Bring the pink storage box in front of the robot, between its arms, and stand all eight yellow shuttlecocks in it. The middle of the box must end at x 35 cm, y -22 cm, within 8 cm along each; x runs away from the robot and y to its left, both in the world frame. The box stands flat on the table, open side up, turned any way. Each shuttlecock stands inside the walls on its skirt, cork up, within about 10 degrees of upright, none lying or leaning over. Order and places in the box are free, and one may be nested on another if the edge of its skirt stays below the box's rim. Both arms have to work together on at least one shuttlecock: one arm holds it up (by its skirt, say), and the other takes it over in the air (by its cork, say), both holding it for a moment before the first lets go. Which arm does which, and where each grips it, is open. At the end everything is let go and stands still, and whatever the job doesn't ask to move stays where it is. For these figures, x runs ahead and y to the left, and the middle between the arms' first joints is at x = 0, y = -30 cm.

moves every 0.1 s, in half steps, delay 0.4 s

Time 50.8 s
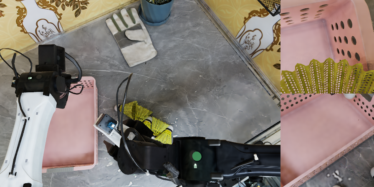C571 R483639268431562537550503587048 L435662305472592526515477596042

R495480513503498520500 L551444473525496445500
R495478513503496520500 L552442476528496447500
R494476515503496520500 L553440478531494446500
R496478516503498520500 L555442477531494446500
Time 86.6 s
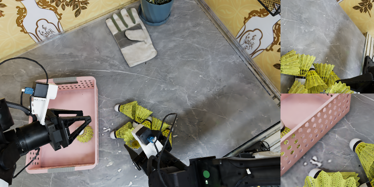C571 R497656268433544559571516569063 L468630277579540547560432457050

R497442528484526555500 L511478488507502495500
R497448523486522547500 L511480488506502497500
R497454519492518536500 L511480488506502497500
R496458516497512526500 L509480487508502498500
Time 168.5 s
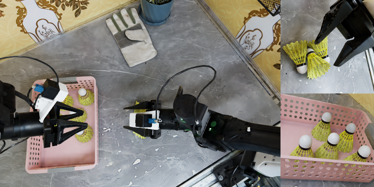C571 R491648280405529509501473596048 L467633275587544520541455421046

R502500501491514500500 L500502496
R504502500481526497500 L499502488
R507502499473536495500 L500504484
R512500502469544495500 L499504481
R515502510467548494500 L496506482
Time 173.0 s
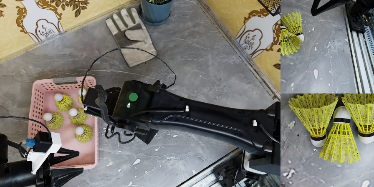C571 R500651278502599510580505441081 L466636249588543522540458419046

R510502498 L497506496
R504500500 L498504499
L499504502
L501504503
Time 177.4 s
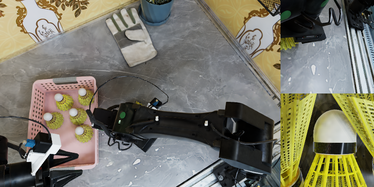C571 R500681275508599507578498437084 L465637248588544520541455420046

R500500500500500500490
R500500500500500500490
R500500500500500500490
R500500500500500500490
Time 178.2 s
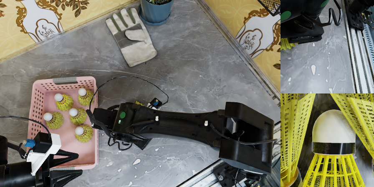C571 R500681275508599507578498437063 L465637248588544520541455420046

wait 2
R507490495 L500500504
R512482491 L500498509502500501500
R516472488 L500498513
R517462484 L499496518505502503500
R516452488 L500492521507502504500
R510442490 L499490522507502504500
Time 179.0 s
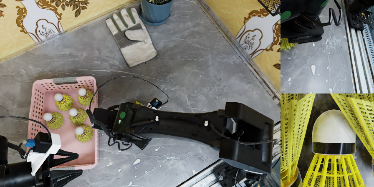C571 R500681275508599507578498437063 L465637248588544520541455421046

R506424492 L499488522508502502500
R499404493504498505500 L499490522508502502500
R496412495511484508500 L499490522508502502500
R500426496518468509500 L499490522510502503500
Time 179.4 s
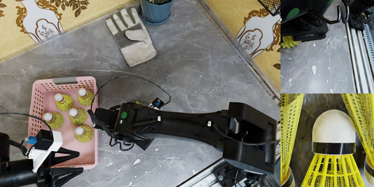C571 R503679275510599507578496437063 L465638250588544520540455420046

R507446495523456508500 L498488524510502503500
R507458499528450506500 L498488524509502505500
R500462504532448508500 L498488524507500504500
R490462510534448514500 L499490522507500504500
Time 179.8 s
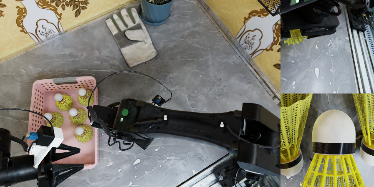C571 R502671275508599508579499439063 L465637252588544519540456420046

R484458512533448515500 L499490522508502502500
R482456513534446516500 L498490524508502502500
R479456514534446516500 L498490524508502502500
R478456511534446516500 L499490522508502502500
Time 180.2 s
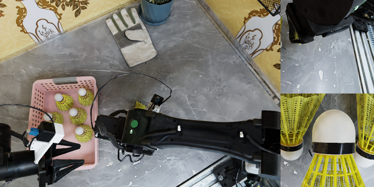C571 R504668273503598520592505462063 L466637254588544520540457419046

R475456512533446518500 L499488522510502503500
R473454513533446518500 L498488524510502503500
R471454512535446519500 L499488522510502503500
R469452511535446519500 L498488524508502502500
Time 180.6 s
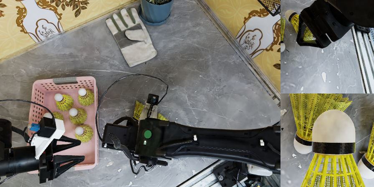C571 R504666274494595529598511484063 L465637257588544519539458418046

R468452510534446521500 L501490523508502502500
R466450509534446521500 L501490523508502502500
R463450510534446521500 L501488523508500502500
R460448508535446523500 L498488524510500503500
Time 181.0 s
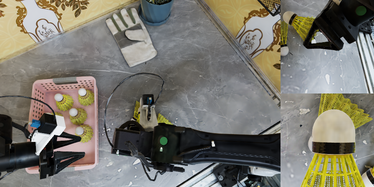C571 R504664274481591537598514515063 L466636259588544519538460417046

R460448508535446523500 L498488524510500503500
R460446508535446523500 L498488524510502503500
R457444509532446524500 L500490525508502502500
R455444508532446524500 L500490525508502502500
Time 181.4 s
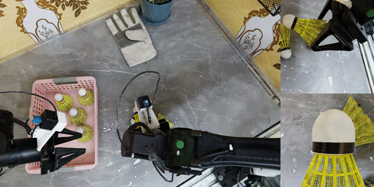C571 R504663275468586540590514541063 L466636261588544519538461416046

R456446506530446525500 L501490523508502502500
R455446503530444525500 L499488522508502502500
R454444500529442527500 L499488522510502503500
R453440500529442527500 L499488522508502502500
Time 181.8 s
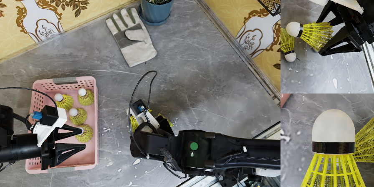C571 R502661276455579541576510565063 L466636264588544519538463415046

R454440498529442527500 L501488523508502502500
R452438497531440528500 L501488523508502502500
R454440496530440529500 L502488522508502502500
R455440494530440529500 L502488522508500502500
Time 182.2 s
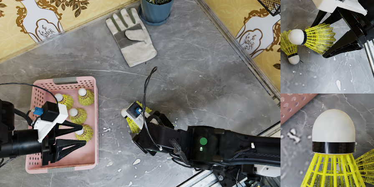C571 R501661277444575536559505580063 L466636266588544519537464414046

R455436492531440530500 L501488523508500502500
R456434490531438530500 L500490525508502502500
R456436490531438530500 L499488527510502503500
R460440490532438529500 L498490524508502502500
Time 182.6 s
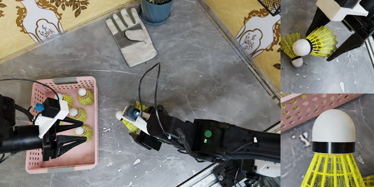C571 R498660278433569526534498594063 L466635268587545519536465414046

R465450488523452524500 L500490516506502501500
R472456485516468520500 L501490512506500501500
R474458486510480519500 L501490507
R476456489508486518500 L501490507
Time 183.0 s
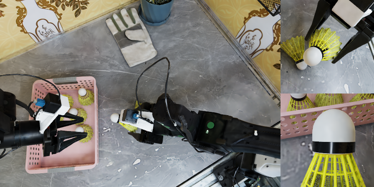C571 R495657279424563516513490599063 L466635271587545519536467413046

R477458492508490518500 L502490505
R478458495507492517500 L502490505506500501500
R481462497505494516500 L500490504506500501500
R487468500502496513500 L500490504
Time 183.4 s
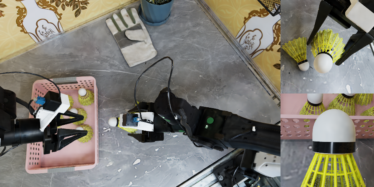C571 R494657278421561509499485599063 L466635272587545519536467413046

R491476500502498508500 L498492504
R493482501502500505500 L499492502
R495484502 L500494500
R498488504 L500496500
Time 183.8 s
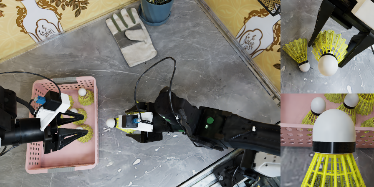C571 R492654278418556507497483599063 L466635272587544520536468412046

R499492502 L500496500
L500496500
L501496498
hold
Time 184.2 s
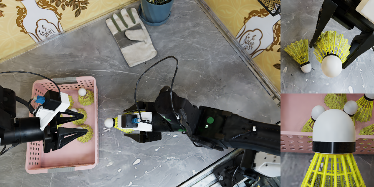C571 R491652278416554507497482598063 L466635273587544520536469412046

hold
hold
hold
hold
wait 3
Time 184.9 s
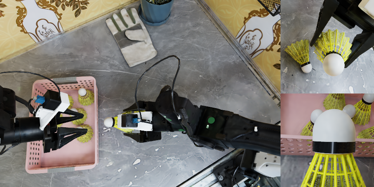C571 R491651278416554507497482598063 L466634273587544521536469412046

hold
L521512502
L545522506
L561532510
L561532517
L547530523
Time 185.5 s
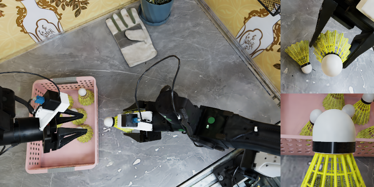C571 R491651278416554507497482598063 L467634273587545521537470412046

L534526525
L523520524
L518516521
L514514517
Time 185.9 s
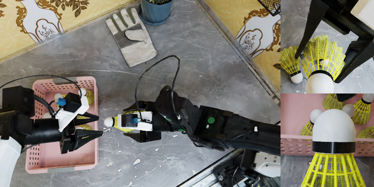C571 R491651278416554507497482598063 L478639272588545518534468412046

L511514513
L506512510503498504495
L500510509503498504495
L494510506502498505490
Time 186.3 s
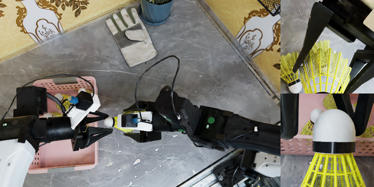C571 R491652278416554507497482598063 L482641274588544519535468412046

L495510504500498504490
L495510504500498504490
L495510504500498504490
L495510502500500504490
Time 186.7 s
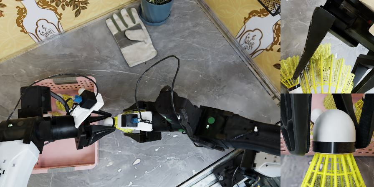C571 R491652278416554507497482598063 L484641275588544520535468412040

L495510502500500504490
L497508501501500503490
L497508501499500502495
L497508501499500502495
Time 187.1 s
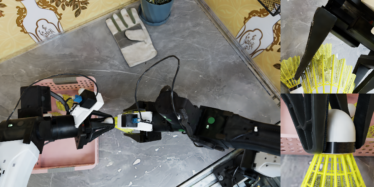C571 R491652278416554507497482598063 L483641276587544520536469412025

R499500502500500500520 L497508501501500503495
R501500503500500500520 L498508499501500503505
R501500503500500500513 L500506500
hold
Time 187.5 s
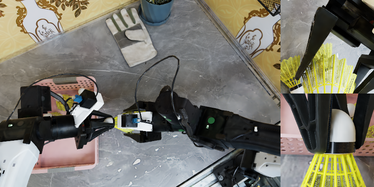C571 R491652278416554507497482598063 L483641276587544520536469412025

hold
hold
R522498505502498496500 L484486496500500500500
R546496507503496495500 L467472494
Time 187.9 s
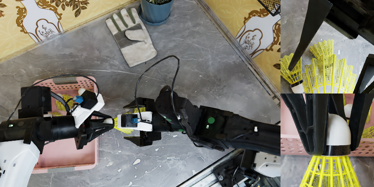C571 R491651278416554507497482598082 L483643276586546520537469412025

R547496509507486483500 L452462492498496512500
R540500506510476473500 L441458496497494523500
R530514500510466460500 L441466491492492532500
R526520498510462456500 L441470487489492537500
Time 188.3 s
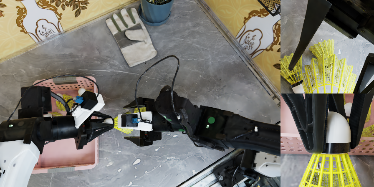C571 R492652278417555507497482598082 L482642275586546520537470412025

R529532497509462450500 L436474484488492539500
R534540496508462447500 L434476483485492540500
R534538496506460446500 L433480482484492542500
R536536497506460446500 L431486481483492541500
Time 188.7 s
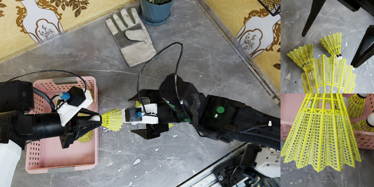C571 R496647282421562506488476596082 L474635276580555523542476413025

R537534499508462447500 L428504482478492541500
R540534501509464446500 L424516482476492540500
R544534503509464446500 L425532480476494541500
R543532505510464444500 L426542481476494540500
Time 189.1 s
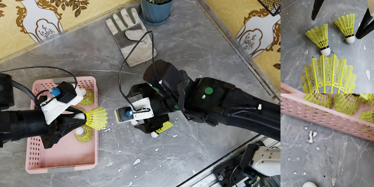C571 R496648285438578497465475590082 L464628275565571526550486414025

R544532503508464443500 L430550483478496541500
R544530503508464443500 L430550487480496541500
R542528493504474454500 L446536491484496530500
R545526488503474456495 L449534493485496528500
